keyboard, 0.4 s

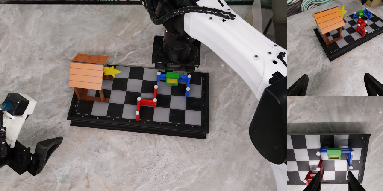R 69 599 420, 3 99 16, 99 -1 -11, 42. L -220 584 255, 48 56 68, 82 1 -58, 92. Camera 731, -1 87 50, 100 1 0

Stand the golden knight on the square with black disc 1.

R> a20 r8 s4 k2 j4 x20
